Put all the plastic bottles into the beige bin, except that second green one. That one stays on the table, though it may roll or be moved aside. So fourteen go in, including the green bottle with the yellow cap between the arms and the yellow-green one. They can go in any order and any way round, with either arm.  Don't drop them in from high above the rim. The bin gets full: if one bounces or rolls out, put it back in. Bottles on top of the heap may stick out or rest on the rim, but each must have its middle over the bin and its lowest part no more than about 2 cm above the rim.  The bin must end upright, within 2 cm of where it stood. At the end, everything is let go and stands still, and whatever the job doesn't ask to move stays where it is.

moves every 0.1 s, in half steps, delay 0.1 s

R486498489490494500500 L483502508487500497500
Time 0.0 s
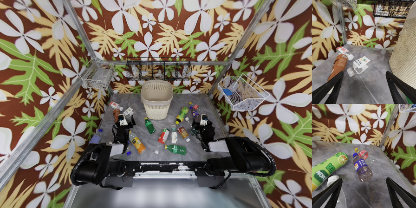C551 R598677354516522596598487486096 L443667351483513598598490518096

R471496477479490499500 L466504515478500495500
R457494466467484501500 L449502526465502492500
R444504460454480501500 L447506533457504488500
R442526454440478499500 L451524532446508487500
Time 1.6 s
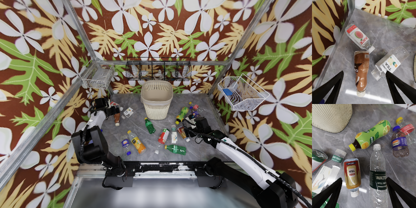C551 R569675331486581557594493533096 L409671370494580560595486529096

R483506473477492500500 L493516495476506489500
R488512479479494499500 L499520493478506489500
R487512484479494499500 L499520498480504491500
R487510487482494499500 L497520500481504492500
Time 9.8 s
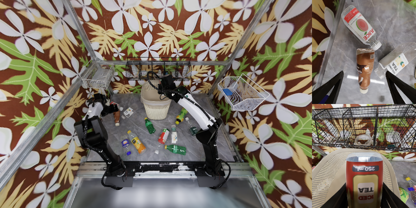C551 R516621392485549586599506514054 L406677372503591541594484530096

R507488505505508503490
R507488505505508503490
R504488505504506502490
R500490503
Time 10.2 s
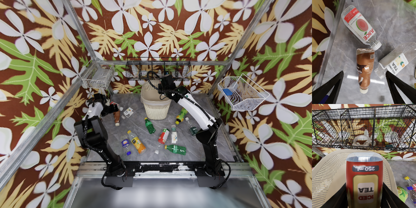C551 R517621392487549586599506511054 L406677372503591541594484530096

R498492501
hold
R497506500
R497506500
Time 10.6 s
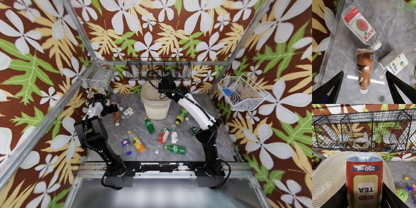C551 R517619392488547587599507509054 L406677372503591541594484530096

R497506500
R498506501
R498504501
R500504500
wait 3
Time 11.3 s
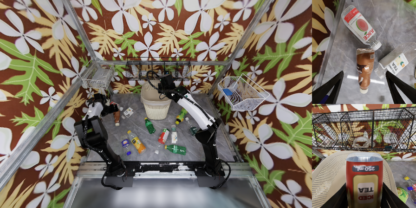C551 R517620392488547587599507510054 L406677372503591541594484530096

R502496499500498500520 L505522506500508500500
R502494499500498500520 L512544511500514500500
R502494499500498500518 L517570517498516501500
R502492499 L522592518497516500500
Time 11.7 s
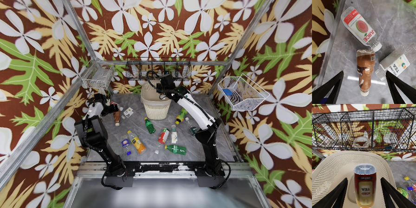C551 R517620392488547587599507510072 L406679373503591541595484529096

R504480489501498502500 L521594516499512498494
R508470478504498502500 L522584518502508499494
R516466459510494502500 L518560516503506500484
R525460441515492506500 L515542516504506499487
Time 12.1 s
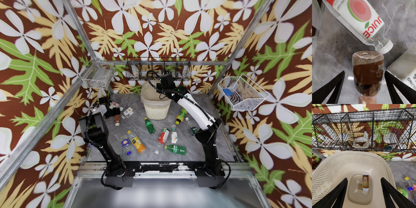C551 R517620392488548587599507510072 L407692374504592539595484526088

R530446429523490510500 L512524511503504500460
R528428433531488516500 L511518504502504499460
R524434437531488516500 L513516497499504498460
R521448440527488514500 L513518494497504497460
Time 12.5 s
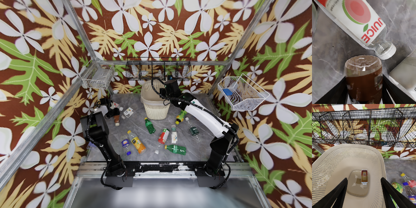C551 R522620381485544589599507514072 L407694377504591541596485525060

R516462438517490512500 L515504490496504498460
R517470435510490510500 L518490488496504498460
R516474431499492508507 L526468484498506501490
R516482428489496506507 L534446478499506506490
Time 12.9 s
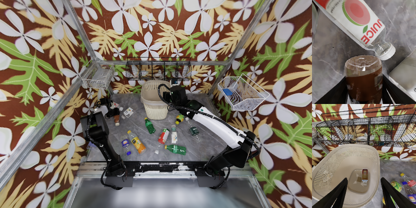C551 R526617371480537591598509518074 L407694377504591541596485524060

R518498426480498504509 L545422476504508512490
R521518424472502500505 L548404477508510517490
R526528425469504500507 L550402480512510518490
R529528425472506500505 L550410480512508518490
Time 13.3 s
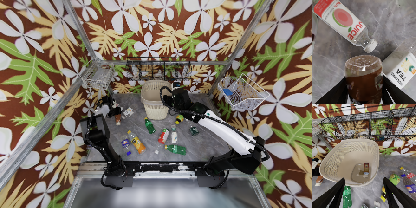C551 R526618361478545587598512519084 L414685375502590543597488519060

R535530428476506502506 L549420481510508515490
R536534430477506500500 L546420483510506512490
R537546434477508500500 L542416489512504508490
R532556438477508498500 L539410494513504507490
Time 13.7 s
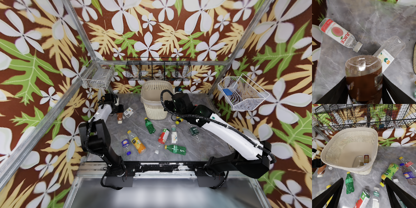C551 R529622351478554581598515516090 L423674374499587549599494512060

R531560439477508498500 L537402501515502503490
R530560442479506496500 L535394508517502499490
R531556444480508498500 L533388509519500495490
R531554446482508499500 L535388508518500491490
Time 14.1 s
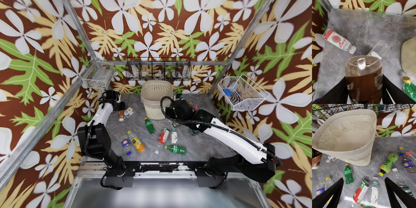C551 R531631343481563575598515512090 L429663376500584554599494509060

R528556446482508499500 L535388505516498487490
R528558446480508498500 L539390504515500483490
R527558447480506498500 L542390502514500479490
R527560447479506499500 L544394500511500476490
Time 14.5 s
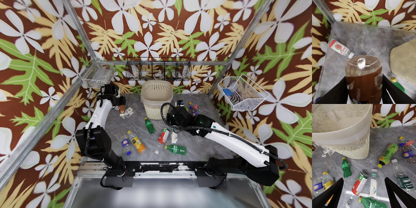C551 R533640336483569570598515508090 L433649379503580560599490509060

R527560447479506499500 L547398501510500474490
R524562447479506499500 L547406501507500471490
R521562447480506501500 L549420504503502469490
R521564447480506501500 L549430504501502466490
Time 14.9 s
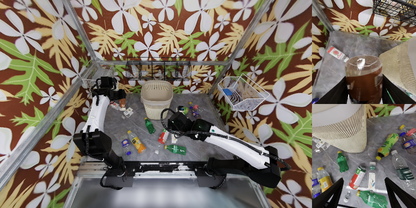C551 R536649329486575564599515504090 L438631381510574567597479509060

R521562447480504501500 L553432506501502466490
R522560448480504501500 L558428505502502465490
R521562450480504501500 L562426506505502465490
R519562451480506501500 L563428508505502465490
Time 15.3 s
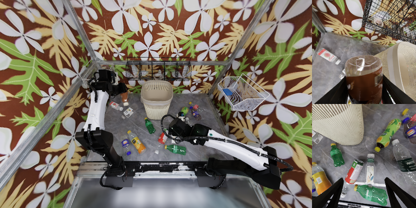C551 R538659323488581558599514501090 L443620384520569569593465508060

R517562451481506502500 L566432511506502467490
R516562453481506502500 L567432515508500468490
R514564457480506504500 L568436517513498471490
R513564461477506503500 L568436520515496475490
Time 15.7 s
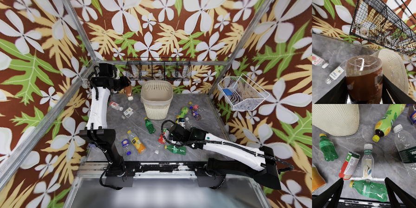C551 R540669316490585551599513497090 L452609387529562573587452506060

R507552471480506504500 L569436524520494481490
R505540481484504503500 L568428533527492486490
R503526487488504502500 L568434540531490493490
R507520489492502499500 L567442544532488498490
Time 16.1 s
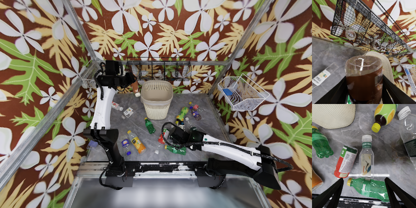C551 R540675313489589545599515494090 L464602389535555576583444503060

R510516490493502498500 L566458547531488506490
R514514491492502496500 L566468547531488513490
R514514491492502496500 L564484544528490521490
R514514491493500495500 L560498542524492527490
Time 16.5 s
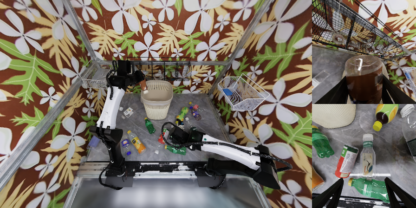C551 R540676313488589544598517494090 L478600394532548582584447498060

R514512491493500495500 L552518535518496535490
R512510493496500495500 L548528531514500540490
R510506497 L539532520510504541490
R506502498 L530528514509506536490
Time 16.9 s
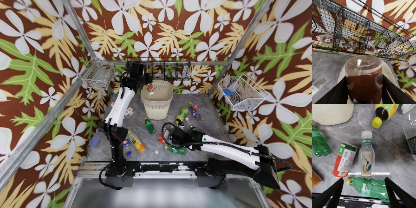C551 R541677312489590542599515493090 L489607398526549583592460495060

R504500499 L520520509508506532490
L508508507508504522490
L507512505504504520490
L508520504499506518490
